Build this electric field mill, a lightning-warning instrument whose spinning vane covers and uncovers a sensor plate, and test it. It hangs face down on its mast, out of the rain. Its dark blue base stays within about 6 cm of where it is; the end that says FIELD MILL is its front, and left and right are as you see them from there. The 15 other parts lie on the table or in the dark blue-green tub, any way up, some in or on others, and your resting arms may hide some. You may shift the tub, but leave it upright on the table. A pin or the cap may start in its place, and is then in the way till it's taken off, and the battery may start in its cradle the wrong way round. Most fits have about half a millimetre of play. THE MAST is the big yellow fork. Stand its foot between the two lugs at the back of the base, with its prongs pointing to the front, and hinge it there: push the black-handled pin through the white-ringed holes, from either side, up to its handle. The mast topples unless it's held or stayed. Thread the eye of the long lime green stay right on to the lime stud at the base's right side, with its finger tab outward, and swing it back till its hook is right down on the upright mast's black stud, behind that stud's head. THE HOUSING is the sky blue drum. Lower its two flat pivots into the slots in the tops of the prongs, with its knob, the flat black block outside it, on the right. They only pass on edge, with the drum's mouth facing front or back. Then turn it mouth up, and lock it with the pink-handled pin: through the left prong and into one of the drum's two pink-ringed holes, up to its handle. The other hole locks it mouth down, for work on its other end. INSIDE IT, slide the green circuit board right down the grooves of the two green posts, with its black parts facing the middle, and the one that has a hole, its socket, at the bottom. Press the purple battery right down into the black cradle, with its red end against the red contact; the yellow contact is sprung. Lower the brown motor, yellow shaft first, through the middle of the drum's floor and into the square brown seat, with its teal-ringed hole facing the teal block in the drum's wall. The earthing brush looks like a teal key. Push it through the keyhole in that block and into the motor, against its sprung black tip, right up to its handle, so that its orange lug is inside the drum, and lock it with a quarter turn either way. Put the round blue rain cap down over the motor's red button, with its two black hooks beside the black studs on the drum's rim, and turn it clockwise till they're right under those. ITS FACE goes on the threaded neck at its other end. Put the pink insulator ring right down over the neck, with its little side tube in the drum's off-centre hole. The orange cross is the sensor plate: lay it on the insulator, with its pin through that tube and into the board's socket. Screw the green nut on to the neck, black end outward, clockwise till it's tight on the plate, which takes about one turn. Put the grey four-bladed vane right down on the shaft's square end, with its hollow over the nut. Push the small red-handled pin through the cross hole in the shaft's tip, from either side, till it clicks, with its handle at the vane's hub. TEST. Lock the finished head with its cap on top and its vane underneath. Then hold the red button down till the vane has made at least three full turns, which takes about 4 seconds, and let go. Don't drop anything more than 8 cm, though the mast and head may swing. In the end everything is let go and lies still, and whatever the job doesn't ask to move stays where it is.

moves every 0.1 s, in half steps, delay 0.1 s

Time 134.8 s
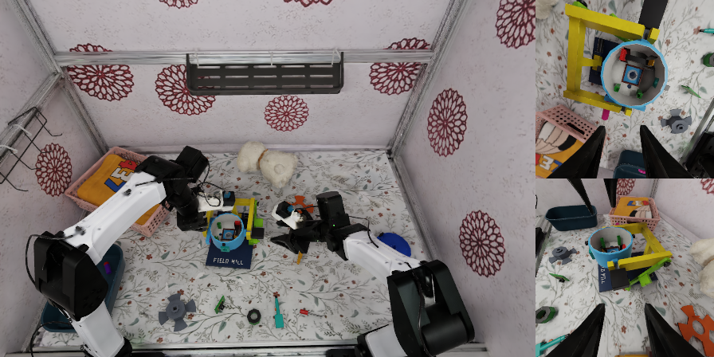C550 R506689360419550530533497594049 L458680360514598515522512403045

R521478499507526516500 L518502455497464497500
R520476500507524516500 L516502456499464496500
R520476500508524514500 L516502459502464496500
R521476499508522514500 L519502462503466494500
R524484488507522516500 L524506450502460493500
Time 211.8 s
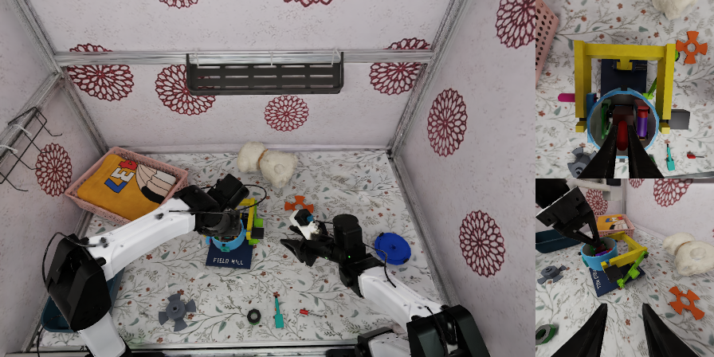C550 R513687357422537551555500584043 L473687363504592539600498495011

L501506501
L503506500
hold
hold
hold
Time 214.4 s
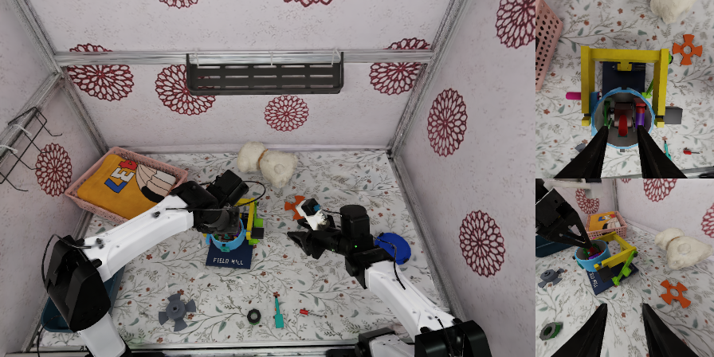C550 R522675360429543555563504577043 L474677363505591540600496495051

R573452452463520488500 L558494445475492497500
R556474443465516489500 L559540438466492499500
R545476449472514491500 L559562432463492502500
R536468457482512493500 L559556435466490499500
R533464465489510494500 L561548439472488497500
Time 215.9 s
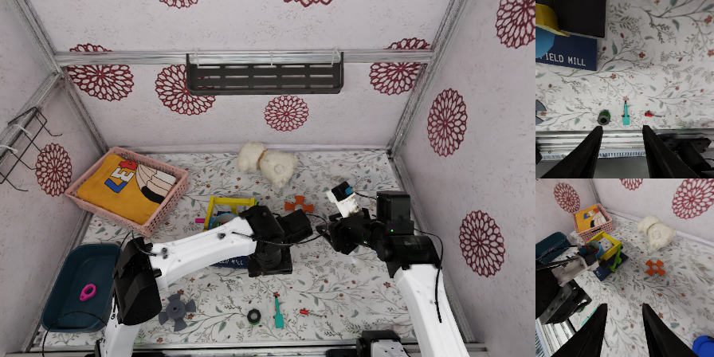C550 R536662351440557556574513566043 L506694332505600508600495507052

L528572457484492504500
L515574464487494507500
L509572466489496508500
L505558473490496507500
L500550477490496507500
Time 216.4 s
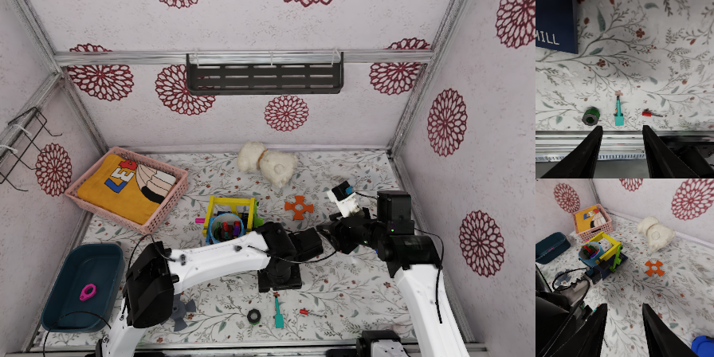C550 R536662351440557556574513566043 L510703326504600505600495509052

L496548482490496507500
L490550481490496510500
L489552480490498510500
L489550480490498510500
L491548479490498510500
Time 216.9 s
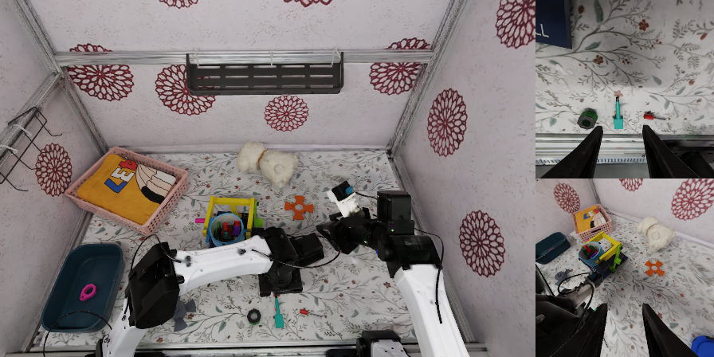C550 R536662351440557556574513566043 L510706326503600504599496510052

L491546479490498510500
L492542480490498510500
L490538481491498508500
L490534484491498508500
L490532484491498508500
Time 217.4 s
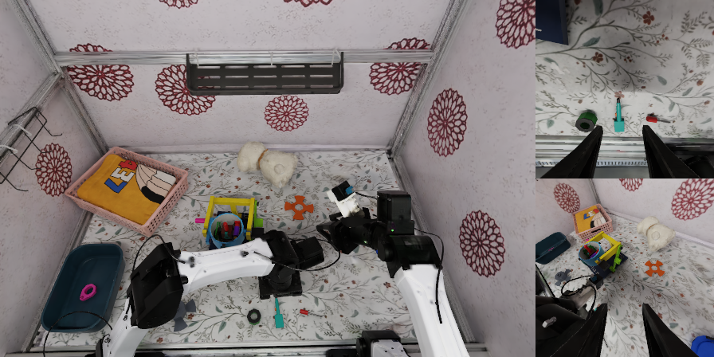C550 R536662351440557556574513566043 L510709325502600503599497510052

L490530484491498508500
L490530484491498508500
L492526486493500507500
L492516489496500504500
L496506493
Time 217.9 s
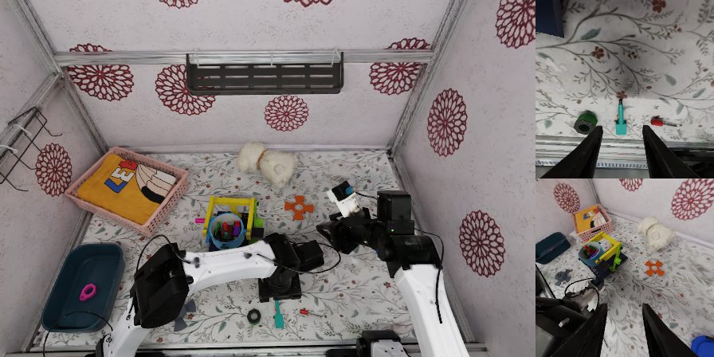C550 R536662351440557556574513566043 L509713323499600500599501510052

hold
L503496503
L503494503
L503494503
L501496501
L501496501
L501496501
L501496501
L501496501
L501496501
L501496501
L501496501
L501496501
L501496501
L501496501
L501496501
L500514500
L500528497
L499532496
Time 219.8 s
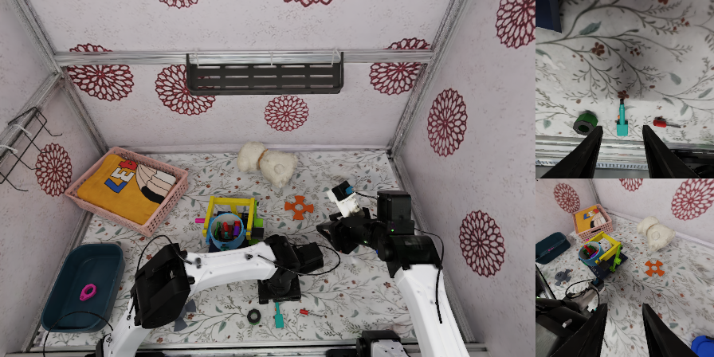C550 R536662351440557556574513566043 L509714323500600500599500510052

L496536496500498503500
L500534497
L499536499
L494536497
L492540497
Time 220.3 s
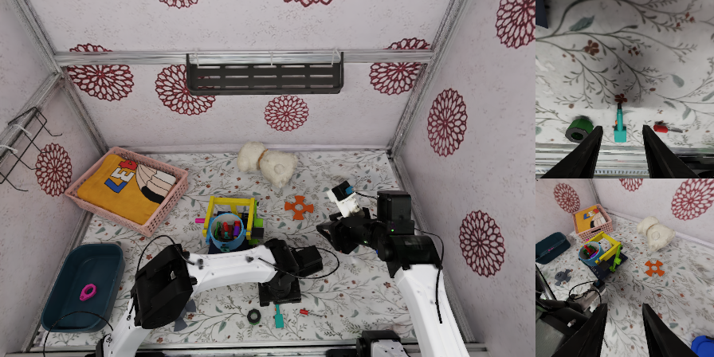C550 R536662351440557556574513566043 L510717323501600500599499511052

L492542497
L492542497
L492542497
L492542497
L490540496498498507500
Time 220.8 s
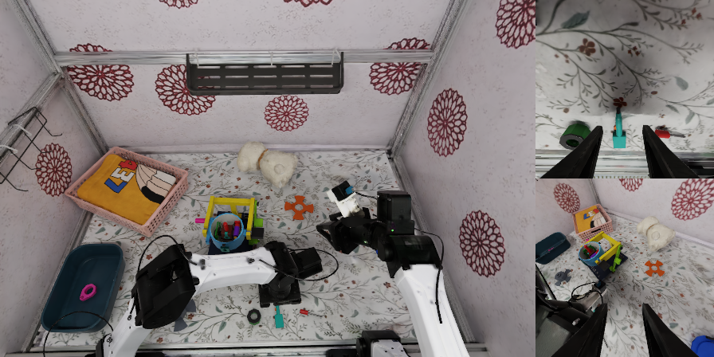C550 R536662351440557556574513566043 L510719323502600500599498511052

L490536496498500507500
L490532496498500507468
L490528496498500507468
L487530495498500507483
L487530495498500507500
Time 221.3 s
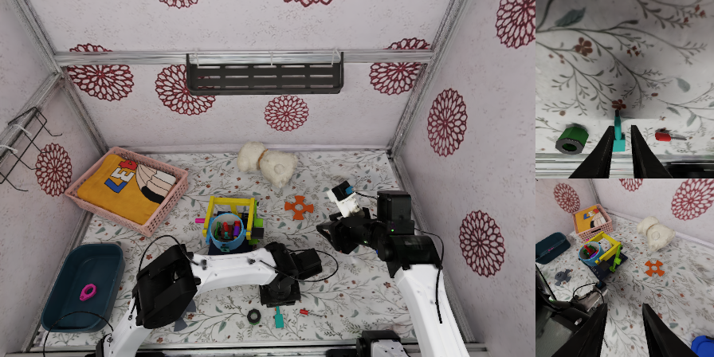C550 R536662351440557556574513566043 L510720323502600500599498511021

L489526497498500507500
L494514500
L499504501500500500480
L501496501501500499480
L500496500501500499492
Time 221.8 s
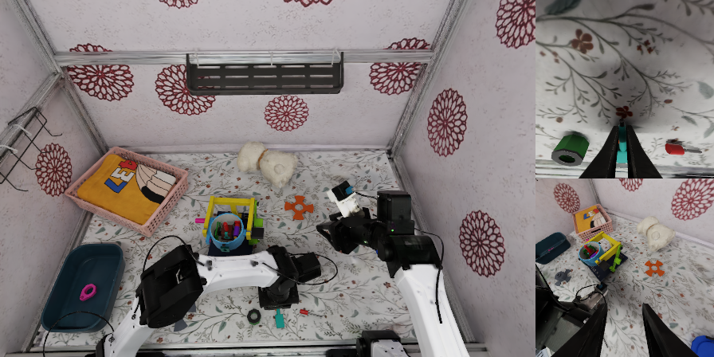C550 R536662351440557556574513566043 L509724322499600499599501511009

L499496501500500500492
L499496501500500500492
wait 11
R489500503496492493492 L500468500503502500492
R479498504492484486492 L500438503
R479500504490482484500 L501428504504504499492
R472506499486476480500 L514430514511518492492
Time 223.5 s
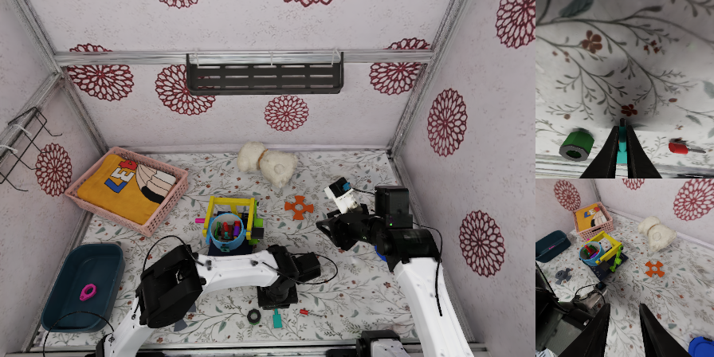C550 R533660353440560553571511569036 L508720322496600500599504511009

R470512495484472474500 L515446519519532490492
R462514495481464468500 L516466523523544492492
R462518492479462467500 L518480524527550493492
R464524485478460466500 L521486527530554494492
R465528481477458464500 L523484530531554492492
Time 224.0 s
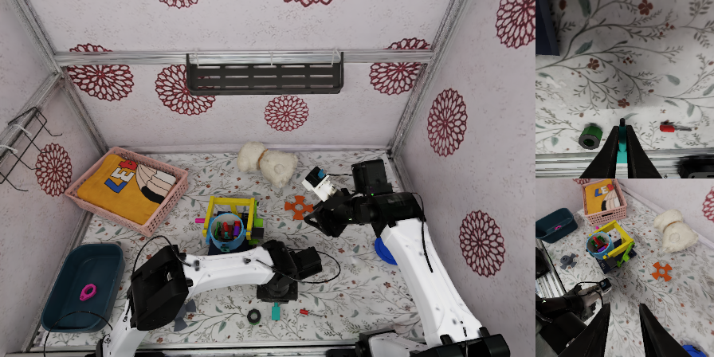C550 R525659355441573535557507582036 L508715325499599511599503489009

R465530475477456464500 L528478535533554491492
R468532472477454464500 L530474535536554491492
R468532470478454466500 L530472535537552492492
R470532468478454466500 L532472533535552494492
R468532467478454468500 L532470533537550495492
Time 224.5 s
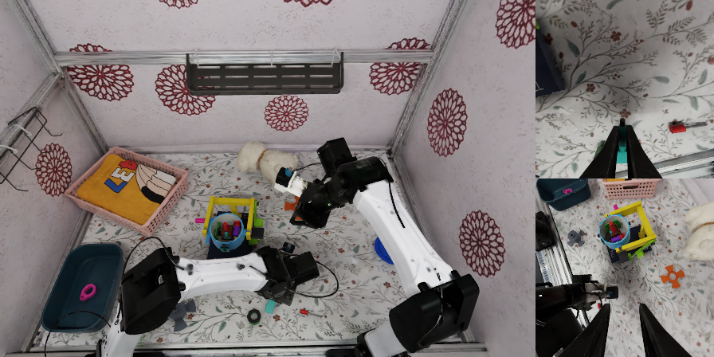C550 R515661354450586512534506594036 L508714329504596527591508459009

R471532467478454468500 L529468533537548495492
R468532472482458473500 L529466530537548498492
R464532479485462476500 L529462530538546499492
R472546474482470478500 L530460532540546501492
R478560468478478480500 L528460532540544501492
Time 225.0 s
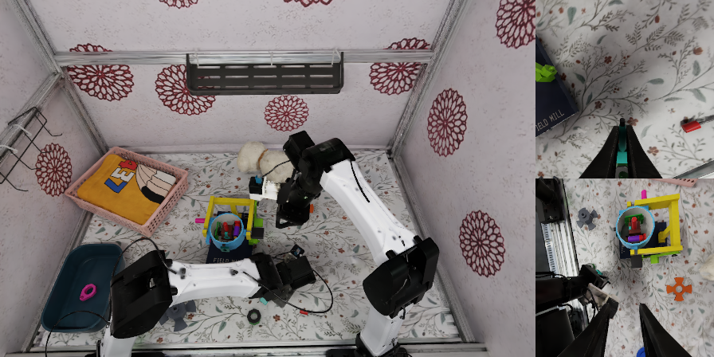C550 R506665353461592497511508599036 L508712332508591542576522438009

R495554469481488483500 L526458530541544502492
R503538475485492487500 L526456530541542502492
R509528478487496490500 L528452529542542504492
R509524480486496491500 L528450529542540507492
R509524480487496493500 L529450527544538508492
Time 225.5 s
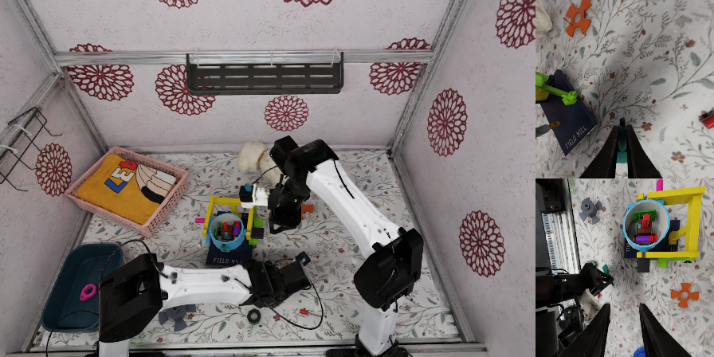C550 R504669352465594493507511599036 L507710336512582556555541427009

R509524480487496493500 L529448527544536508492
R506522483489496494500 L528448526542536509492
R505514487490498496500 L529446527544534511492
R502506493494498497500 L533444529544532511492
R500502494 L535444528545530512492
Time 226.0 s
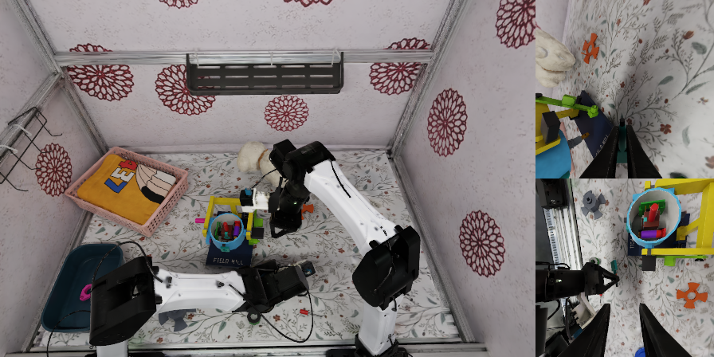C550 R505672350468594487506515599036 L507706339515571569531563428009

L536444526546528514492
L536442526545526515492
L538440525545524515492
L536442526545522518492
L533448523545520521492
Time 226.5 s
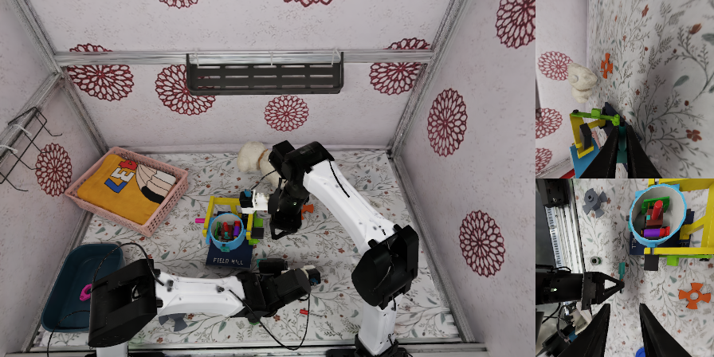C550 R505672350469594487506516599036 L510701342517556581507581442009

L534452521543518522492
L532456519542516526492
L529460519542514529492
L527466516540510531492
L525468515539508532492
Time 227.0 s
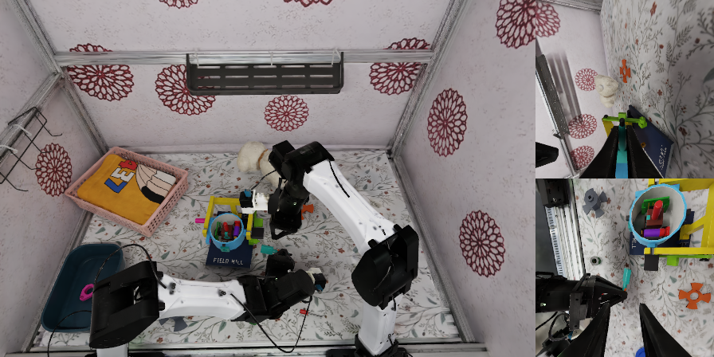C550 R505672350469594487506516599036 L513694346517540590484591462009

L521468510539506532492
L520468509536504532492
L517474506526502519492
L514478506525500520492
L513478505525498520492
